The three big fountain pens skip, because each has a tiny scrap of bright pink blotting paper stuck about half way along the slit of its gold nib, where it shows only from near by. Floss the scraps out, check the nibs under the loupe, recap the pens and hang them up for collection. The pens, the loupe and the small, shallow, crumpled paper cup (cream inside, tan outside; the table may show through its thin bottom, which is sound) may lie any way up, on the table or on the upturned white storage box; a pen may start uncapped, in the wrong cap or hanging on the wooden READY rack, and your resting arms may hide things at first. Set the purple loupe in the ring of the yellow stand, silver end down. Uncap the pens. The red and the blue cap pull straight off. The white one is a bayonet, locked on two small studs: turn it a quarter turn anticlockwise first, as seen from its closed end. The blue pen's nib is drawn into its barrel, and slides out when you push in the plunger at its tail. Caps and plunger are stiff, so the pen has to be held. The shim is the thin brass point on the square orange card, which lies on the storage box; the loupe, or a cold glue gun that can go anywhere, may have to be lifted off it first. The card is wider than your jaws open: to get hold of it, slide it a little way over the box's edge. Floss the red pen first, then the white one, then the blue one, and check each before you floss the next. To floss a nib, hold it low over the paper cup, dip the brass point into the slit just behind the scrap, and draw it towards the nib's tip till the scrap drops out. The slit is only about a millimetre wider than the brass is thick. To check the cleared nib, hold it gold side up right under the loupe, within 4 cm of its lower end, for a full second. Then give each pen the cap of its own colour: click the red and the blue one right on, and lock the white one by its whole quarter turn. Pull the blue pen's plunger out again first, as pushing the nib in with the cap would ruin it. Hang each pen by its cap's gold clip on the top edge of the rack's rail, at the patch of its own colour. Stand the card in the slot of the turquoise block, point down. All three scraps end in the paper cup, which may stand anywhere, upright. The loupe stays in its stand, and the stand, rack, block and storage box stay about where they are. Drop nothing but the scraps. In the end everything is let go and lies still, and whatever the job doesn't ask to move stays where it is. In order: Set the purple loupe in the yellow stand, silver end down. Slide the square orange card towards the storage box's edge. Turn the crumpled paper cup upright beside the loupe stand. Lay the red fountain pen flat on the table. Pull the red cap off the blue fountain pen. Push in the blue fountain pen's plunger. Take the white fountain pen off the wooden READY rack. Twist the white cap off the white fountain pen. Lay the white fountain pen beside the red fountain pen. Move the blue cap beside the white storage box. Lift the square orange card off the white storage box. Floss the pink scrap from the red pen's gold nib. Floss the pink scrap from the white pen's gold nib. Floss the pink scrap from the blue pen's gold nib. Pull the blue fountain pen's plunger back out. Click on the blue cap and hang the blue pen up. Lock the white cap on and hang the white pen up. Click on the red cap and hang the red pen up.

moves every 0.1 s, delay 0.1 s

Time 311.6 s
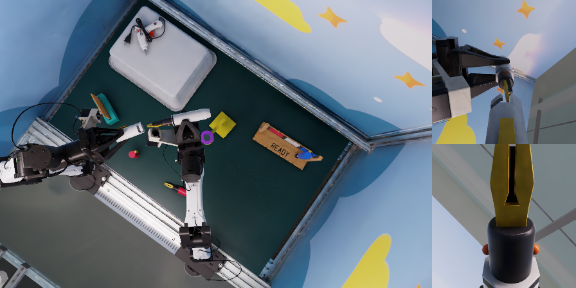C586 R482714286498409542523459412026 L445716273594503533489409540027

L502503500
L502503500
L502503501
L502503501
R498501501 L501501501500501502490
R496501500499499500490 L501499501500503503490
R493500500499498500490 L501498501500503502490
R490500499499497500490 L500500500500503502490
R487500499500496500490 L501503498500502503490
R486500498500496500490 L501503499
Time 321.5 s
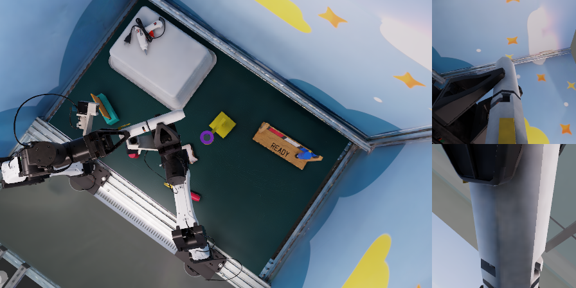C586 R465714284492409541535459416026 L448717274594504533515406468027

L499500503556497520490
L499499504556497521490
L499499504556497521490
L499499503547497517490
L499499503537497513490
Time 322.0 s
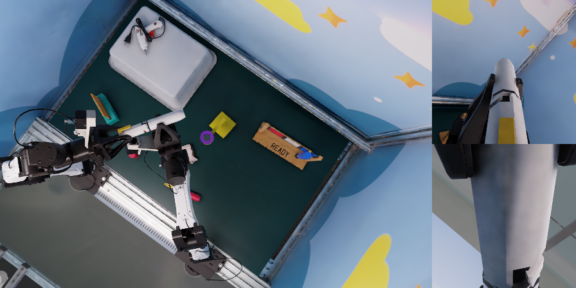C586 R465714284493409541535459415026 L448718274594504535531444423027

R499501502 L499499503523498508490
R499501502 L499499503513498504490
R500502503 L498498503505498502490
R500502504 L498499503502498501490
R500502504 L498499503
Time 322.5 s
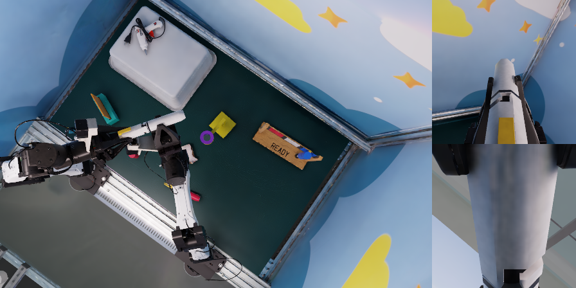C586 R465714283493409540534460415026 L448717274594503535534462414027

R500502505 L498499503
R500502505 L498499503
R500502505 L498499503
R500502504 L498499503
R500502504 L498499503
R500502504 L498499503
R500502504 L498499502
R500502504 L498499502
R500502503 L499499502
